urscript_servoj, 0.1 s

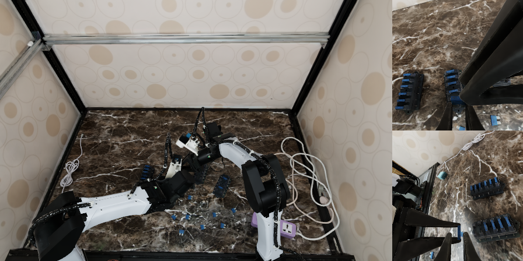R joints 21 116 83 -40 -64 -33, 337 -15 142, -20 89 -41, 82 -8 -57, 15. L joints -58 102 64 -20 -37 -32, 309 7 115, 74 -4 -67, -18 -97 -14, 15. Camera -100 -74 929, 62 -1 -79, -2 -100 -1
servoj([0.3690, 2.0249, 1.4476, -0.6962, -1.1188, -0.5747]) # right
rq_move(214) # right
servoj([-1.0042, 1.7756, 1.1168, -0.3408, -0.6484, -0.5590]) # left
rq_move(214) # left

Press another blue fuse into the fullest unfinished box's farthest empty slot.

servoj([0.3720, 2.0288, 1.4459, -0.6878, -1.1136, -0.5655]) # right
rq_move(211) # right
servoj([-1.0020, 1.7781, 1.1164, -0.3399, -0.6491, -0.5608]) # left
rq_move(230) # left
